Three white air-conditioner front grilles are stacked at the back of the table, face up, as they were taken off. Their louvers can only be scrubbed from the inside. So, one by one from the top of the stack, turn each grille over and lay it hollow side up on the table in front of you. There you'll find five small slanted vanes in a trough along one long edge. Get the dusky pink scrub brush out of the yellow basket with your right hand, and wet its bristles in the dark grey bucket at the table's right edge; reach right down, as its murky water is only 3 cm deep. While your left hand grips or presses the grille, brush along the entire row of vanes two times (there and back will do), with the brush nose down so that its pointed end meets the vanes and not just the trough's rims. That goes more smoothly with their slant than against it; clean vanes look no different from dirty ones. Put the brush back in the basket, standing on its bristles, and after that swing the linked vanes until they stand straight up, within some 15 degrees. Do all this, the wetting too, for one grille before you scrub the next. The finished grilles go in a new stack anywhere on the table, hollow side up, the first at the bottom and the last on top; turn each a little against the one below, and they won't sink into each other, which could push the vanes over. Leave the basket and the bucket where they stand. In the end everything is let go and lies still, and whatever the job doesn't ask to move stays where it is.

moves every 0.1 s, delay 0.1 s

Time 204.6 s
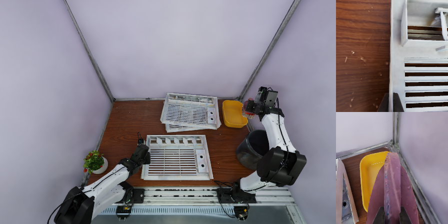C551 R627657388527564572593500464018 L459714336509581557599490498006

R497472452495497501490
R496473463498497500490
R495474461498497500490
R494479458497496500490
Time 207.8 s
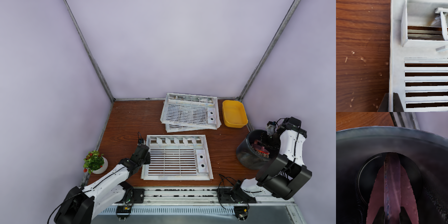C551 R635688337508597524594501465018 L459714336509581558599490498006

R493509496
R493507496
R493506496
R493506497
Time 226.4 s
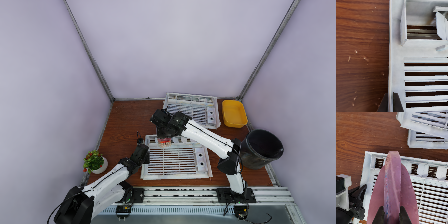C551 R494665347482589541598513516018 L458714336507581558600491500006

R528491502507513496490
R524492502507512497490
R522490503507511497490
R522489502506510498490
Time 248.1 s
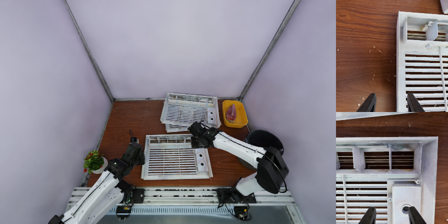C551 R542698345497594535600502502042 L451696330506583556599490504041

R515495485512502504500 L475474507493498503500
R515495485512502504500 L474473508492499503500
R517497483511502504500 L473471509493498503500
R517496483511503504500 L473470510493499503500
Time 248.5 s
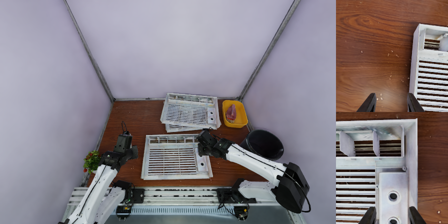C551 R551698335494590544600505502042 L440687334499587550599494513041

R516495485511503503500 L473470509493499503500
R517496484510503503500 L470469509493498503500
R512497490508503502500 L479476506494499503500
R509506497506503501500 L489487500496501502500
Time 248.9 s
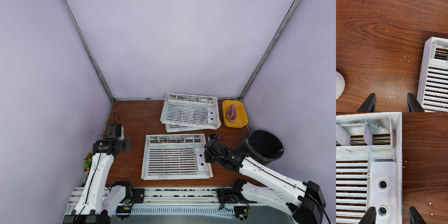C551 R557697328490585552599510503042 L431678339494590543598499518041

R506514504504503499500 L497494496
R502519510503502499500 L498495496
R497515518505502501500 L499494498
R492514524505501502500 L498493500
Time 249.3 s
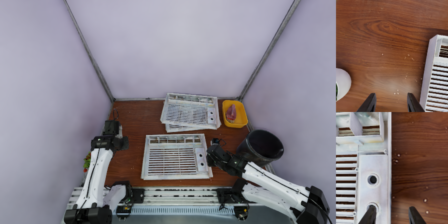C551 R560703327493585552600508501042 L431679337494592539599500515041

R490514525505500502500 L498493501
R489512523505500503500 L498493501
R488509521505499504500 L498495501
R488506519505499504500 L499497500
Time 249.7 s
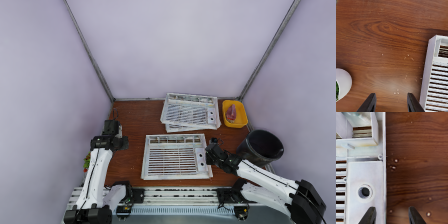C551 R560709332495585553600506500042 L431677337494591541599500516041

R488505517504499503500
R489504515504499503500
R491504514503499503500
R492505513503500503500
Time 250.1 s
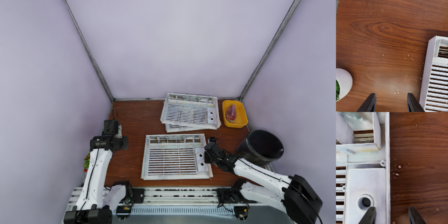C551 R559712334494584554600507501042 L431677337494591541599500516041

R492506513503500502500
R492504511503499502500
R493501509503499502500
R493499508502500502500
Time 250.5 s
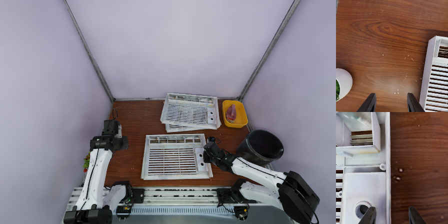C551 R558713336493584554600507501042 L431677337494591541599500516041

R494499507
R494499506
R494498507502500502500
R494498506502500502500
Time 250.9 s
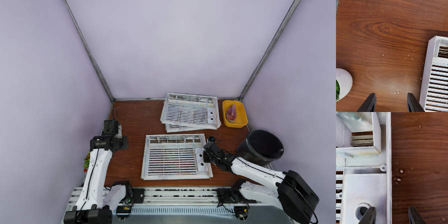C551 R558714336493584554600507501042 L431677337494591541599500516041

R495497505
R497497504
R498498502
R499498501
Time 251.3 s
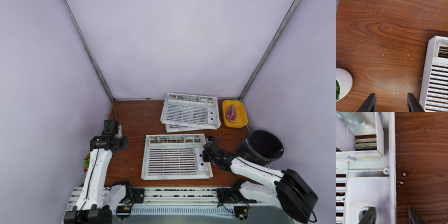C551 R557714337492583555600509501042 L431677337494591541599500516041

R499498501
hold
hold
hold
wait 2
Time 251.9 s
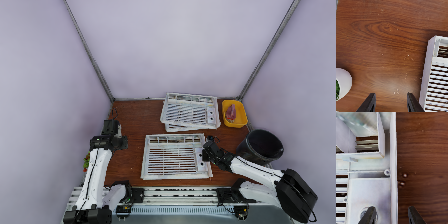C551 R557713338492582556600509501042 L431677337494591541599500516041

hold
hold
R501501499500500500460
R501501499500500500460
R501501499500500500481
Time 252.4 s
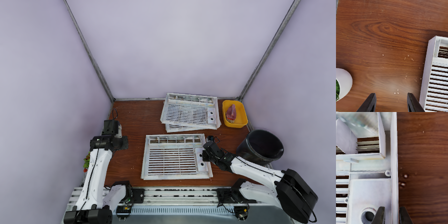C551 R556713338490582556599512499005 L431677337494591541599500516041

R503502498500499497500
R504502498500498496500
R504502498500498496500
R499493502502498502496
R494483506504498508496
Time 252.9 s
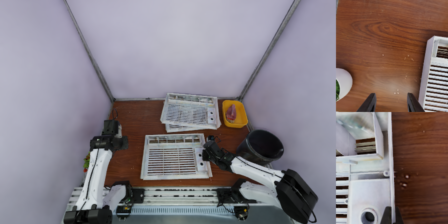C551 R556713338490582556599513499005 L431677337494591541599500516041

R489475510506498514496
R483470512508498518497
R481461514509499521497
R476449516510500525497
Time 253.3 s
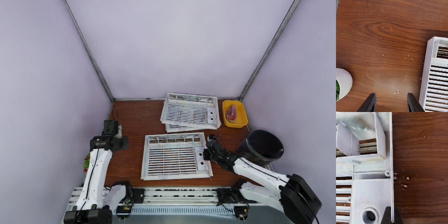C551 R557710339486581557599516502004 L431677337494591541599500516041

R476432513511500526497
R474415512512501526497
R470419516513501527497
R469432518513501527497
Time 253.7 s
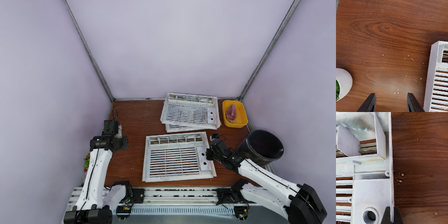C551 R558700337484580558598517503004 L431677337494591541599500516041

R471431514511501526497
R475422509509501525497
R475424510510502525497
R472431515513502527497
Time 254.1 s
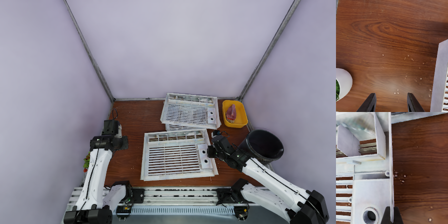C551 R558693337484580557598518503004 L431677337494591541599500516041

R473426513513502528497
R476417509511502527497
R476421510511502527497
R473431513513502528497
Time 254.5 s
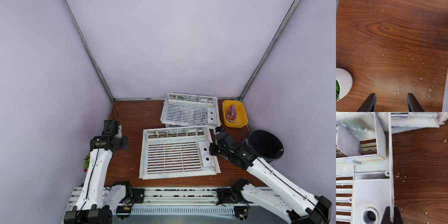C551 R558680336482578560598520504004 L431677337494591541599500516041

R482435522513501526497
R493430530512501524497
R490431530513501524497
R489433538516499523497
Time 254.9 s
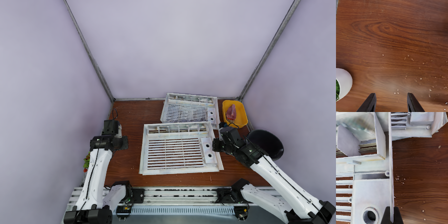C551 R563673340483578560598521499004 L431677337494591541599500516041

R489443541516496522497
R490449544515494521497
R494448549517495519497
R493443553520493519497
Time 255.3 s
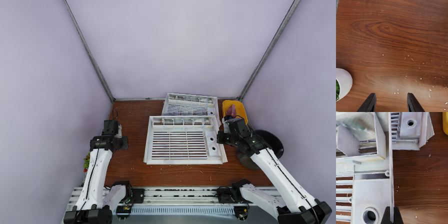C551 R570672347484580558598521497004 L431677337494591541599500516041

R484441545522492520497
R482440545523492520497
R484441548523492520497
R487443555521492519497
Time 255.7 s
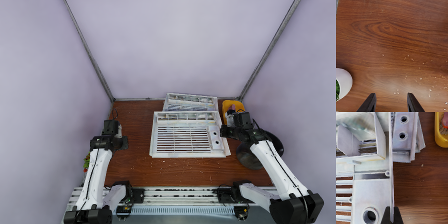C551 R574670355483579559598521500004 L431677337494591541599500516041

R486445548521494519497
R486445546522494518497
R485445548521493518497
R485446557520493518497
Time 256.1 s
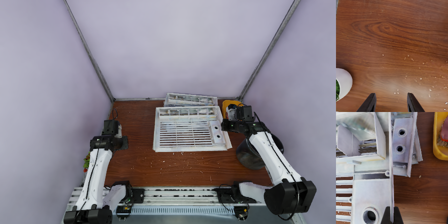C551 R578669365482578560598521502004 L431677337494591541599500516041

R484447550520494518497
R485448546520495518497
R485448547520494518497
R485448557519494518497
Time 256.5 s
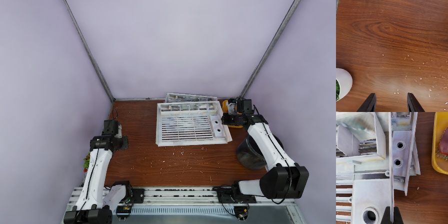C551 R580669374481577560598521503004 L431677337494591541599500516041

R483449549519495518497
R484450546519495517497
R485450546518495517497
R486449555518494517497
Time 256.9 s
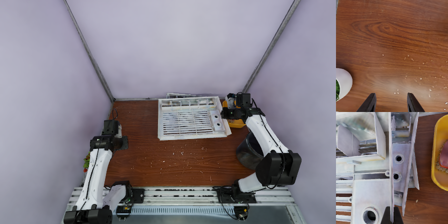C551 R582669384480576561598521505004 L431677337494591541599500516041

R488451556517495518497
R489454555516496518497
R489454555516495517497
R487453552516495517497
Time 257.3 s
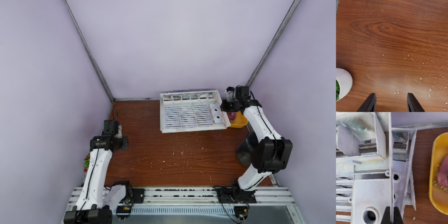C551 R585668400480575563598521506004 L431677337494591541599500516041

R488453552515494518497
R488455550514494518497
R487455544513494518497
R487460542512495517497
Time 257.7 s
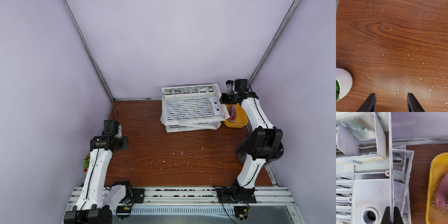C551 R588667415479573565597521508004 L431677337494591541599500516042

R487464541510495517497
R484474533507495517497
R483484523504495518497
R482493511501496518497
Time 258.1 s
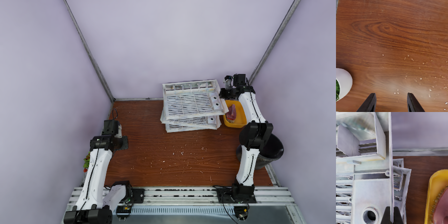C551 R589670425479574564597520509004 L431677337494591541599500516042

R481494508500496517497
R481491510501497516497
R482488512503497515497
R484486511505499510497
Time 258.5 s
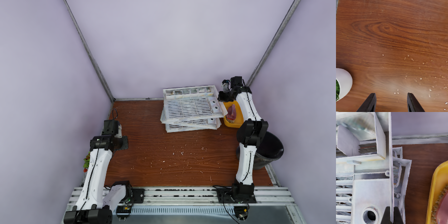C551 R589680425478581555597521508004 L431677337494591541599500516042

R487486508505500505497
R491485508506501502497
R493489507505501499497
R495492507505501497497
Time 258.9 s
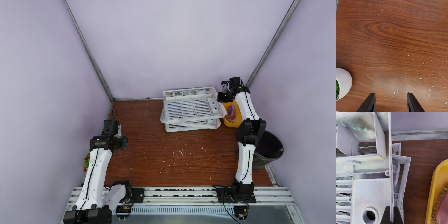C551 R589682425479582553598520507004 L431677337494591541599500516042

R495492507505501498497
R495494506504501497497
R496495506504501496497
R498498506503501494497
